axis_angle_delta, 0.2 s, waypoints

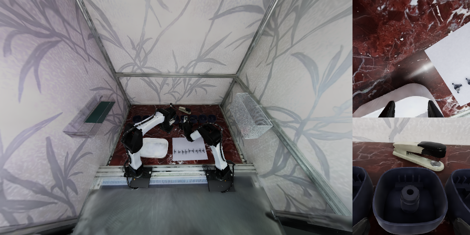R 471 -60 45, 95 5 -32, 6 -100 4, 91. L 297 106 136, 6 -4 -100, -50 -86 0, 38. Camera -140 32 867, 63 0 -78, 3 -100 2

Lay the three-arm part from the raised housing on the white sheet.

right position: -4.6 -0.3 4.5; rotation: 0.48 -0.39 -0.79 1.3; gripper: 9.0
left position: 0.0 0.0 0.0; rotation: 0.81 0.41 -0.42 0.1; gripper: 3.8
